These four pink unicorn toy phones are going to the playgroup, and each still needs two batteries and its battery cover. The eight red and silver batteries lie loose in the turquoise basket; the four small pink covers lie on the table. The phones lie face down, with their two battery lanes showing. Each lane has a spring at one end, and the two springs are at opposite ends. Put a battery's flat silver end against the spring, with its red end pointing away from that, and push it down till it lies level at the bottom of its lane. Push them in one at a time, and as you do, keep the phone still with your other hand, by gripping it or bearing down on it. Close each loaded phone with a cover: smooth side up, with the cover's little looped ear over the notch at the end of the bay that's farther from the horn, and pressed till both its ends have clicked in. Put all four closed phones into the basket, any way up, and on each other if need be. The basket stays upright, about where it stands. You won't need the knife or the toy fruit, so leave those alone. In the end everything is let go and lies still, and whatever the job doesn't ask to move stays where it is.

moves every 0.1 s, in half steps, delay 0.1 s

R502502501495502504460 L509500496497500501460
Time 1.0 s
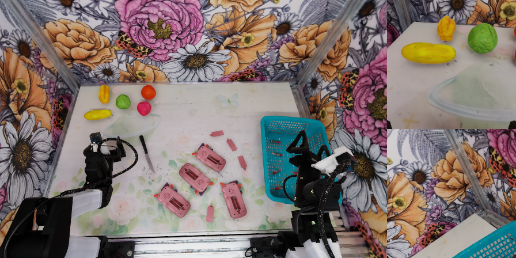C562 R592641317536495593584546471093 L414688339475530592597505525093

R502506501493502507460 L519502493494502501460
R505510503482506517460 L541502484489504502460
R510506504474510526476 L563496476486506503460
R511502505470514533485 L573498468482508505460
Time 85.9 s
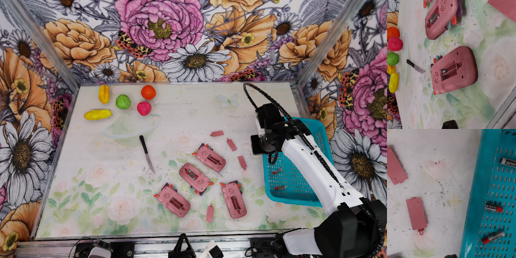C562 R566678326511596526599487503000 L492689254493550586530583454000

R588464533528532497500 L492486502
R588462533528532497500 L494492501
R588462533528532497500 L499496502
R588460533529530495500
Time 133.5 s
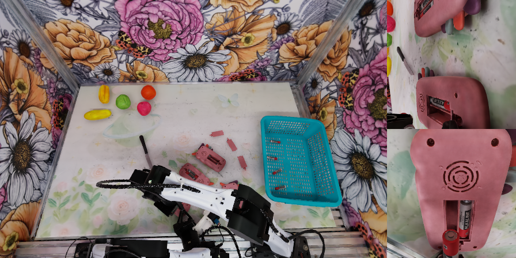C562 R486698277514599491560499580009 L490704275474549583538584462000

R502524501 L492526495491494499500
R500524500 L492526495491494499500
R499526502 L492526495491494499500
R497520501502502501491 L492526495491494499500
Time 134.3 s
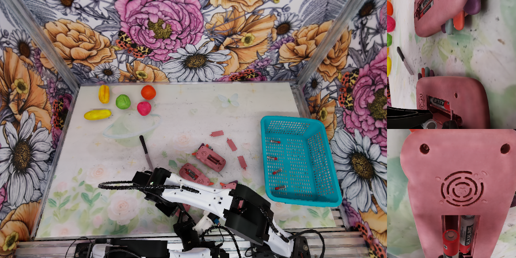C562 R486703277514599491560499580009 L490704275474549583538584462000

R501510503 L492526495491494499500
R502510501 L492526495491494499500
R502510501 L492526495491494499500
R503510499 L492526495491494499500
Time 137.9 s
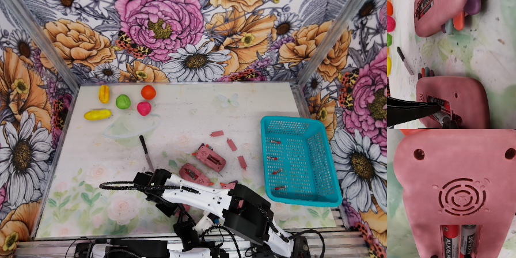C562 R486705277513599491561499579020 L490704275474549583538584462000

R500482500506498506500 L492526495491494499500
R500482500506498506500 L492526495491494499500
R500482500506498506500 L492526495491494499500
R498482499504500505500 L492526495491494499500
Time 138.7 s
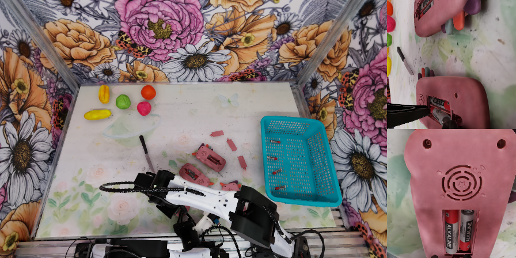C562 R486702277510599494560499580020 L490704275474549583538584462000

L492526495491494499500
L492526495491494499500
L492526495491494499500
R502506504500502500486 L492526495491494499500
R502512508500502500486 L492526495491494499500
R502514508500502500495 L492526495491494499500
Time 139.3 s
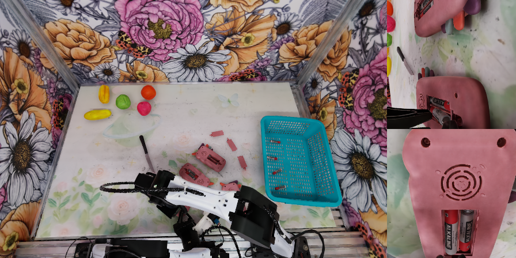C562 R487702277510599494560499580007 L490704275474549583538584462000

R499516509 L492526495491494499500
R496518510 L492526495491494499500
R494520510 L492526495491494499500
R492524512498500496500 L492526495491494499500
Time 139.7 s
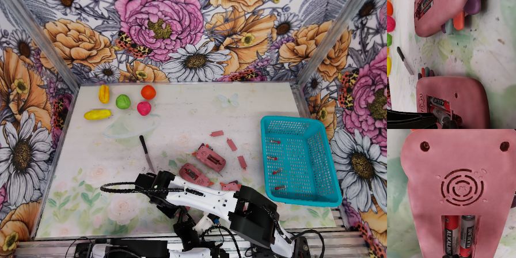C562 R486703277509599494560499580003 L490704275474549583538584462000

R492528512 L492526495491494499500
R501542510496500491500 L492526495491494499500
R506552509496502488500 L492526495491494499500
R507550507496502488500 L492526495491494499500
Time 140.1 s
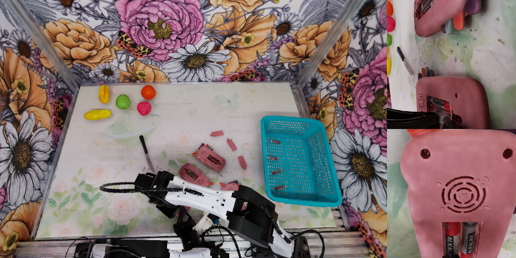C562 R486704277510599494560499580003 L490704275474549583538584462000

R513560506494500487500 L492526495491494499500
R516566505495500485500 L492528495491494499500
R517566504494500484500 L492526495491494499500
R521572501494500484500 L492526495491494499500
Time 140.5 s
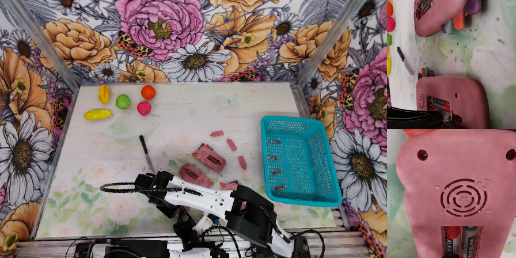C562 R486705277511599494560499580003 L490704275474549583538584462000

R523576501493500481500 L492526495491494499500
R526582500493502481500 L492526495491494499500
R529586499492500479500 L492526495491494499500
R532590499492500479500 L492526495491494499500
R532590499492500479500 L492526495491494499500
R532590499492500479500 L492526495491494499500
R532590499492500479500 L492526495491494499500
R532590499492500479500 L492526495491494499500
R530590498492500479500 L492526495491494499500
R532590499492500479500 L492526495491494499500
R532590499492502479500 L492526495491494499500
R532590499492502479500 L492526495491494499500
R508546505495500490496 L492526495491494499500
R485504512498500499500 L492526495491494499500
R485494512 L492526495491494499500
R484486514500500500500 L492526495491494499500
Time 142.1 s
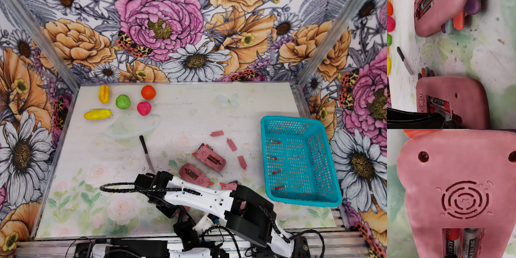C562 R485705277510599494560499580000 L490704275474549583538584462000

R494498510 L492526495491494499500
R503512507 L492526495491494499500
R504518505 L492526495491494499500
R501520506 L492526495491494499500
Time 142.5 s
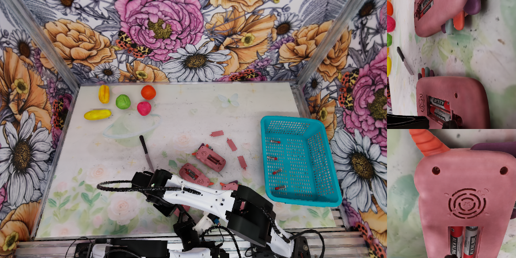C562 R483703278508600495560500580000 L490704275474549583538584462000

R503524507 L492526495491494499500
R504530505497500493500 L492526495491494499500
R507536504497500493500 L492526495491494499500
R511540502496500491500 L492526495491494499500
R513546501496500488500 L492526495491494499500
R512546503496500488500 L492526495491494499500
R515550502496500488500 L492526495491494499500
R513546501496500488500 L492526495491494499500
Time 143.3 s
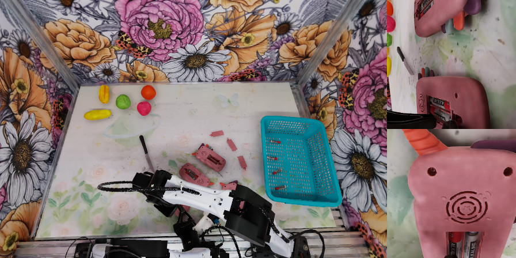C562 R484705278509599494560499580000 L490704275474549583538584462000

R513540501495500490500 L492526495491494499500
R513540501495500490500 L492526495491494499500
R513540501495500490500 L492526495491494499500
R512540503495500490500 L492526495491494499500
R513540501495500490500 L492526495491494499500
R512540500496500491500 L492526495491494499500
R512540500496500491500 L492526495491494499500
R512540503496500491500 L492526495491494499500
R507522504497500493500 L492526495491494499500
R502506508498500496500 L492526495491494499500
R502498508 L492526495491494499500
R499490509498500499500 L492526495491494499500
R496488510 L492526495491494499500
R495490508 L492526495491494499500
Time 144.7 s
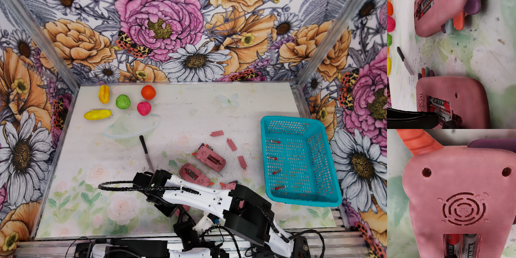C562 R484705278510599494560499580000 L490704275474549583538584462000

R496494507 L492526495491494499500
R496500507 L492526495491494499500
R496504507 L492526495491494499500
R497508505 L492526495491494499500
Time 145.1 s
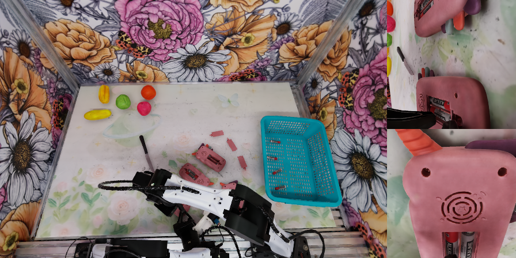C562 R484704279510599494560499580000 L490704275474549583538584462000

R497512505 L492526495491494499500
R498516503 L492526495491494499500
R501522503498500496500 L492526495491494499500
R504528500 L492526495491494499500
R507532500497500493500 L492526495491494499500
R508532498497500493500 L492526495491494499500
R510534499495500492500 L492526495491494499500
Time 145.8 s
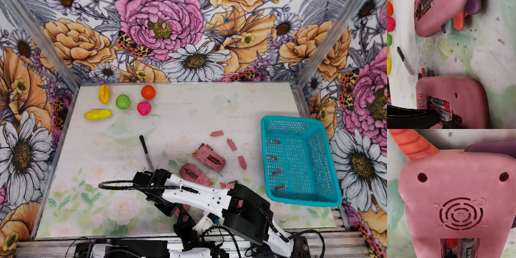C562 R484706279510599494560499580000 L490704275474549583538584462000

R513538499496500491500 L492526495491494499500
R513536499495500492500 L492526495491494499500
R513536499495500492500 L492528495491494499500
R513536499495500492500 L492526495491494499500
R513536499495500492500 L492526495491494499500
R513536499496500491500 L492526495491494499500
R511536498495500492500 L492526495491494499500
R511536498495500492500 L492526495491494499500
R511536498495500492500 L492526495491494499500
R506510499499500494500 L492526495491494499500
R500484500501500498500 L492526495491494499500
R500462500 L492526495491494499500
R497442501 L492526495491494499500
R511422512503510502500 L497506498496496500500
R530412519502518504500 L500486500500500500500
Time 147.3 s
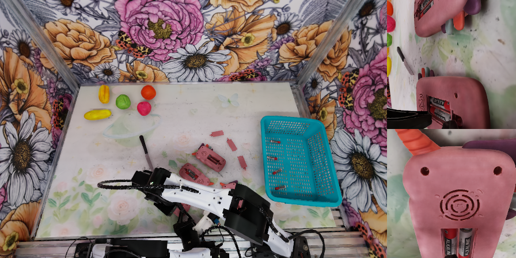C562 R484703279511599494560498580000 L490704275474549583538584462000

R556420531502530504500 L504460486
R568422541505540508500 L509434475
R554442527504532505500 L508436477
R554456523504532505500 L513446491497502501500
